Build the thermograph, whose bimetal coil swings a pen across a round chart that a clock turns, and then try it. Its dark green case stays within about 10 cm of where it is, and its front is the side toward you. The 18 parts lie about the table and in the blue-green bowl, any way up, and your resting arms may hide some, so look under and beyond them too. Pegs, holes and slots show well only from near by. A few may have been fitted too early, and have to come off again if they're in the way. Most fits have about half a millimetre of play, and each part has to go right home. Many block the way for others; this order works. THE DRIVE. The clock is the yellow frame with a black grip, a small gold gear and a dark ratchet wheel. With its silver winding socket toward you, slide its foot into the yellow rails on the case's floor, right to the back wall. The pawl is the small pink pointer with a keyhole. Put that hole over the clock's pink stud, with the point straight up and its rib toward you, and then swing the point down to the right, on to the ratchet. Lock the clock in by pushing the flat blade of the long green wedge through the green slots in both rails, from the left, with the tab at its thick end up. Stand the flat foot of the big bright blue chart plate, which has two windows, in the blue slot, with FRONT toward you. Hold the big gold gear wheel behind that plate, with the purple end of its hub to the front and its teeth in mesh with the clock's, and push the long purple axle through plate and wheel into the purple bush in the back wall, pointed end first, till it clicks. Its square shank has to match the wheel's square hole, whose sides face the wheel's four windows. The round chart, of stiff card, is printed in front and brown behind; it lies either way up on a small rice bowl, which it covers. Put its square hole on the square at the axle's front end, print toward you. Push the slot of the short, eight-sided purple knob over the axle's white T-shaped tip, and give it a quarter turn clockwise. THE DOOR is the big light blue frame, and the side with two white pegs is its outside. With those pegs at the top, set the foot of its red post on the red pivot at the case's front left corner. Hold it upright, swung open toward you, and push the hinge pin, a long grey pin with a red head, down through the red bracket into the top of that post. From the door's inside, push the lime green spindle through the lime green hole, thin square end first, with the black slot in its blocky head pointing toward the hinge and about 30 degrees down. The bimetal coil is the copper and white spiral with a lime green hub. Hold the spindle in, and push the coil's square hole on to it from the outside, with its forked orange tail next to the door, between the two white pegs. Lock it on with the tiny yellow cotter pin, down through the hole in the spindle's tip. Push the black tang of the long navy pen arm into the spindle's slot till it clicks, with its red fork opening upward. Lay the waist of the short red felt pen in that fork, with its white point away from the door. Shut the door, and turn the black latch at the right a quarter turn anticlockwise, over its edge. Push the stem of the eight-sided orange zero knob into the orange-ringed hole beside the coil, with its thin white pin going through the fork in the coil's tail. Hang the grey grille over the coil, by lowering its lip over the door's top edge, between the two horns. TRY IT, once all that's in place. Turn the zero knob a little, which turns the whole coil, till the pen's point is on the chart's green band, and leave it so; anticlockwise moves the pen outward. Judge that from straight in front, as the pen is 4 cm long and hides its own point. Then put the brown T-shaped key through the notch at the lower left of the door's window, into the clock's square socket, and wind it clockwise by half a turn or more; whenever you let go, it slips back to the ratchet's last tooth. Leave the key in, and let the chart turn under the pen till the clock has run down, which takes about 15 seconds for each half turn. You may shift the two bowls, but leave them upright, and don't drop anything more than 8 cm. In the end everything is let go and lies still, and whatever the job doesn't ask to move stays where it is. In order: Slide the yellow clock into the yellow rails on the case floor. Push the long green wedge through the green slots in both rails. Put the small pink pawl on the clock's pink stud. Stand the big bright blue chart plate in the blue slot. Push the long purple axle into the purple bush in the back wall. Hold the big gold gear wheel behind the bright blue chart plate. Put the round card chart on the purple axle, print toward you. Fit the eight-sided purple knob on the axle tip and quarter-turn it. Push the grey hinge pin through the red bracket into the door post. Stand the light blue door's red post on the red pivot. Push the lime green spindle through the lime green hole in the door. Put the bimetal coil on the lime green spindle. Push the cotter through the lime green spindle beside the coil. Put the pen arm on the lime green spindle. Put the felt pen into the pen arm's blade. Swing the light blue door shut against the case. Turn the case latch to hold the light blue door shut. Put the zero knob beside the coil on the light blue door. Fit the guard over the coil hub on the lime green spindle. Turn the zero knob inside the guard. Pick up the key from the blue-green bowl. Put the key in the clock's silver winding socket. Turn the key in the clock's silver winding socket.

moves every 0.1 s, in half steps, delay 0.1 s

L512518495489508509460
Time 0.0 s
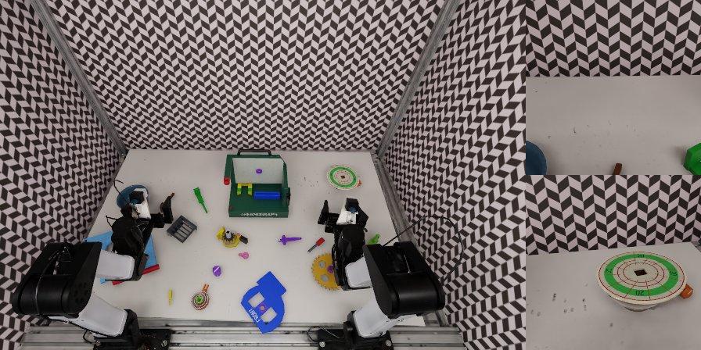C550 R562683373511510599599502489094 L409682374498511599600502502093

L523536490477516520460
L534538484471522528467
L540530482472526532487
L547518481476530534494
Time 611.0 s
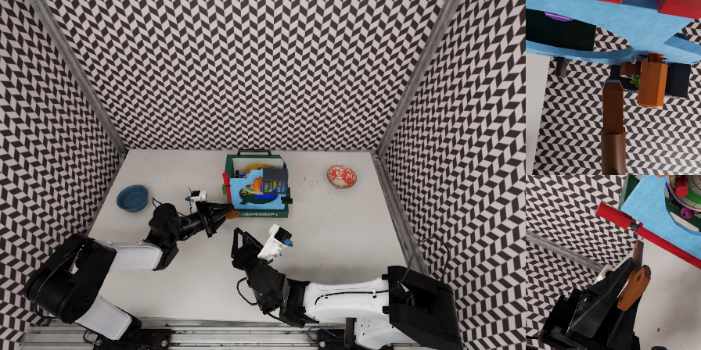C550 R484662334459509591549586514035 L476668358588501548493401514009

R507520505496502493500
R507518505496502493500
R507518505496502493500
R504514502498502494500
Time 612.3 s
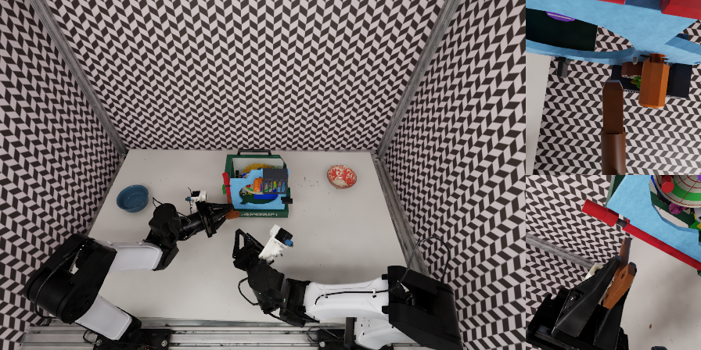C550 R485664335459512591549587510035 L476668358588501548493401514009

R496504498475498545500
R496504498474498546500
R495502497474496549500
R496500498474498546500
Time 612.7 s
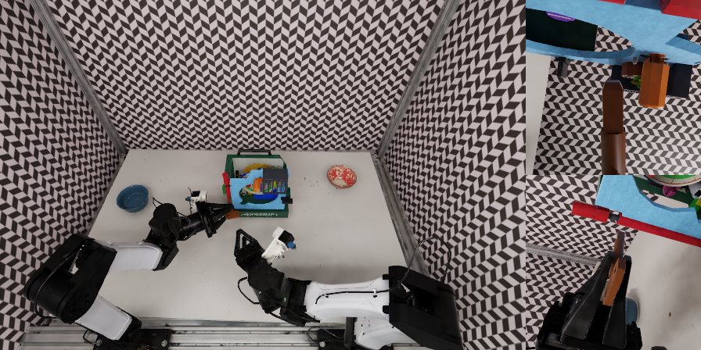C550 R484665335457514589531595500035 L476668358588501548493401514009

R496500498475498545500
R497496500480498535500
R497496500485498529500
R499496498492498518500
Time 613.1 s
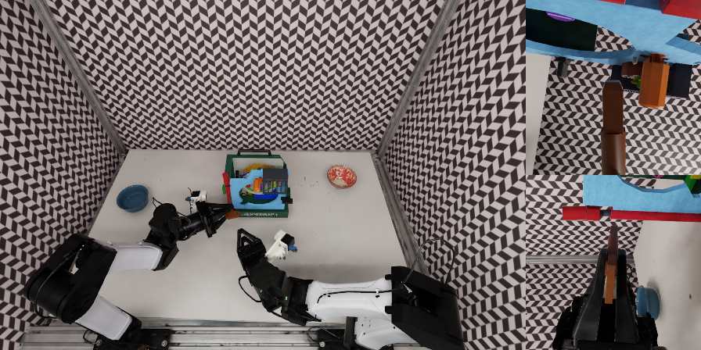C550 R484666335455515588512599489035 L476668358588501548493401514009

R499496498495496510500
R499496498497496505500
R500494500
R500496500
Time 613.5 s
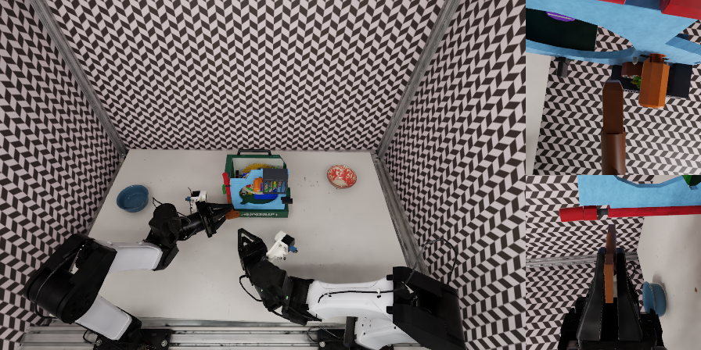C550 R484666335454516587507599486035 L476668358588501548493401514009

hold
hold
hold
hold
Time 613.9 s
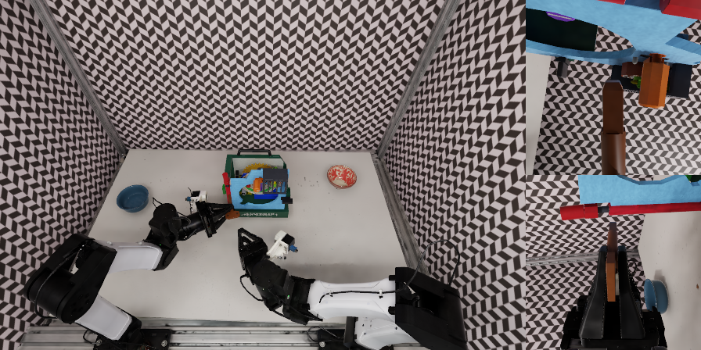C550 R484665335453516587506599486035 L476668358588501548493401514009

hold
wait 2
R487500522501496502500
R474500541501492504500
R472498538501492504500
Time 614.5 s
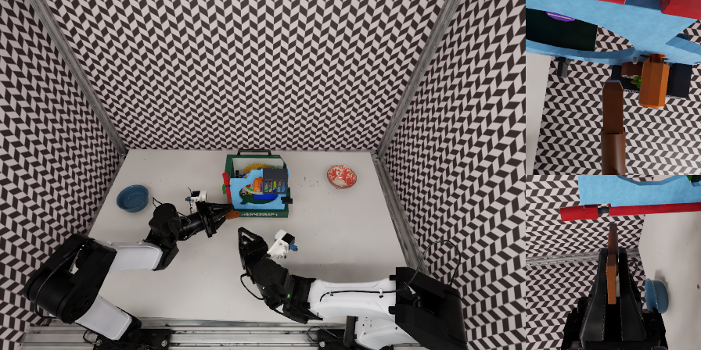C550 R484666336453516587506599485035 L476668358588501548493401514009

R465494536503492503500
R465484533505494506500
R468482530507496505500
R474486531505498503500
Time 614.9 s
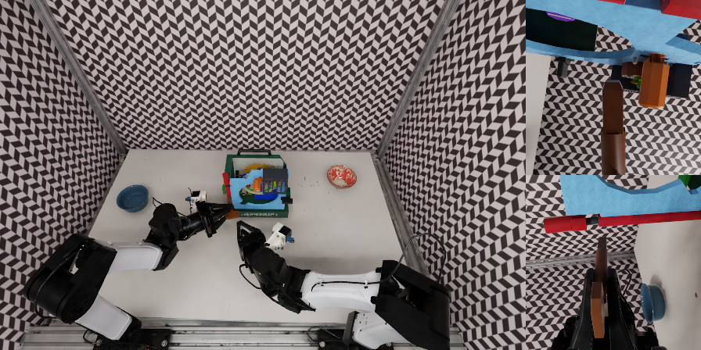C550 R482669343452517586506598484035 L476668358588501548493401514009

R471484525505498503500
R471482525505498503500
R476482518505498503500
R478484517505498503500
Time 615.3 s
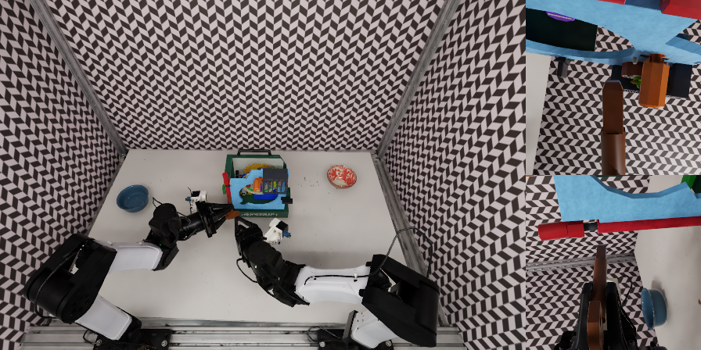C550 R480669346452517586507598484035 L476668358588501548493401514009

R479484518505498503500
R479486521
R479486521
R478484517
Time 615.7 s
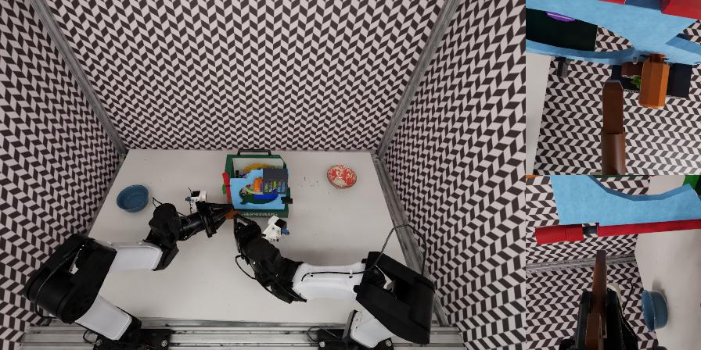C550 R479670348452518586506598484035 L476668358588501548493401514009

R479484513505500503500
R481484509505500503500
R485484507
R485484507
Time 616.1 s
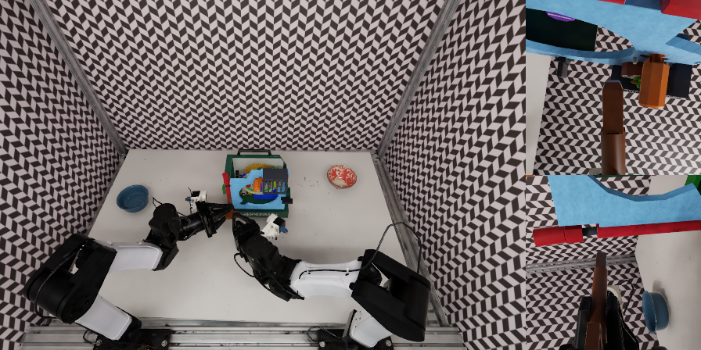C550 R478670349452517586506598484035 L476668358588501548493401514009

R487484506
R487484506
R488486505
R494490502
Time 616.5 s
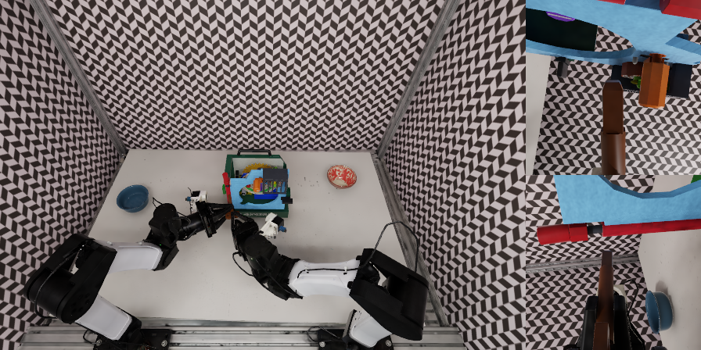C550 R477668350452516586505599485035 L476668358588501548493401514009

R498496501
hold
hold
hold
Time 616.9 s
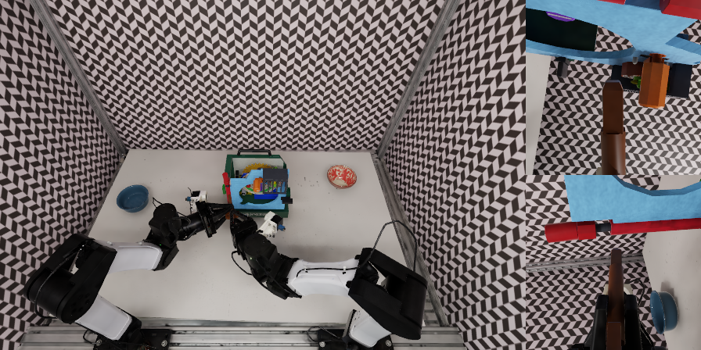C550 R477667350452515586505599486035 L476668358588501548493401514009

hold
R500502500499500498464
R500502500499500498464
R500502500500500500487
R500500500500500500495
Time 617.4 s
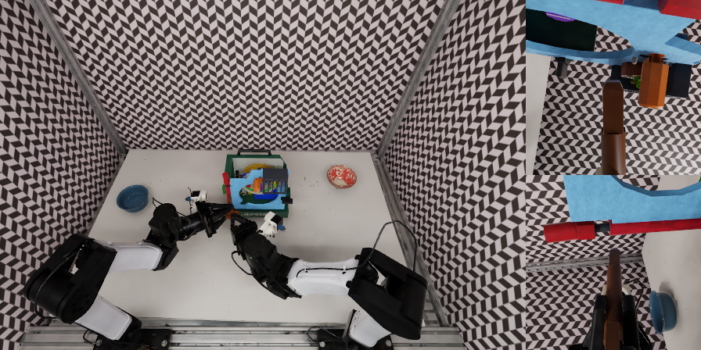C550 R477668350452515586505599486006 L476668358588501548493401514009

R500500500500500500495
R500500500500500500495
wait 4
L500500500499500498516
L500500500499500498516
L500500500500500500513
hold
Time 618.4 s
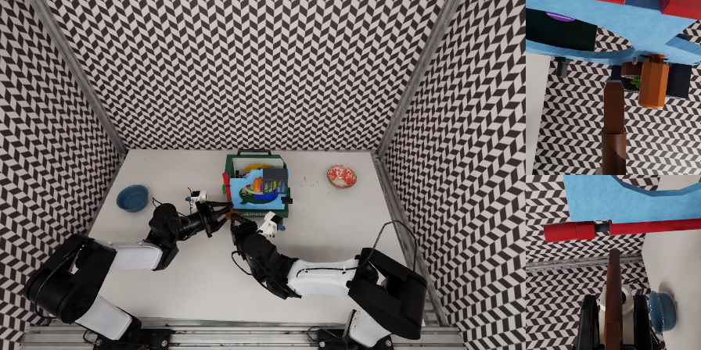C550 R477668350452515586506599486006 L476668358588501548493401514023

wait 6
R504510502504502486495 L490502485503506503500
R510520502506504471495 L481504472504510505500
R511528504509506458495 L457508466511508509500
R511534504511506451495 L437508470517504514500
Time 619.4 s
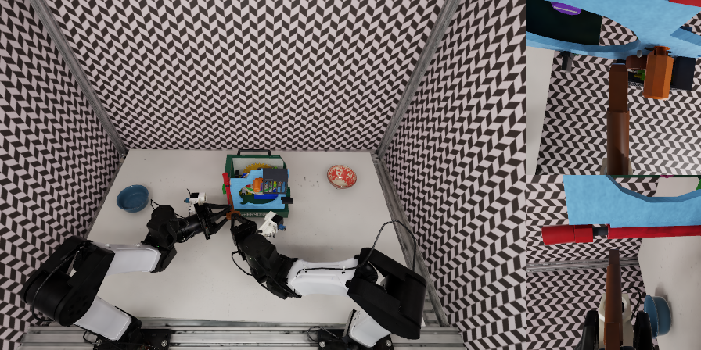C550 R478669351454516587511599488006 L475669355588502547495401514023

R510536502511506448495 L440516489525504520500
R509540498511504445495 L453524504531506526500
R507538496511504445495 L473532518532508531500
R507538496511504445495 L481538527533508535500
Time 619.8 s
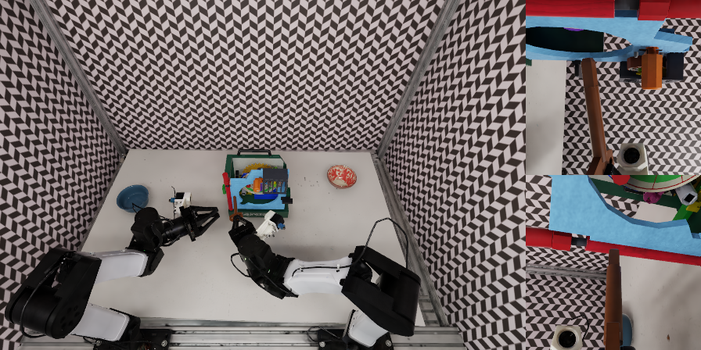C550 R479673352461521590532594492006 L464670354588504548503400501023

R507536496511504445494 L486540536534508536500
R509536495511504445494 L483536541537508537500
R510534496511506445494 L483536541539508535500
R510534496514506446494 L481536543539508535500
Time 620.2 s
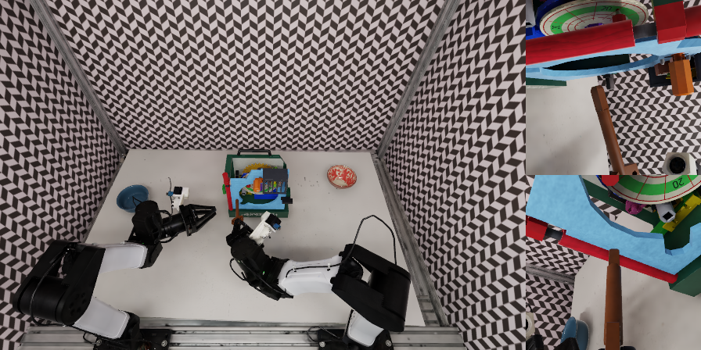C550 R480678352468525591554584496006 L461675359587511548520403485023

R510534496514506446494 L483536541539506535500
R510534496511506445494 L481536543539506535500
R510528496512506447494 L481534543537506537500
R509526498514506449494 L480534544536506535500
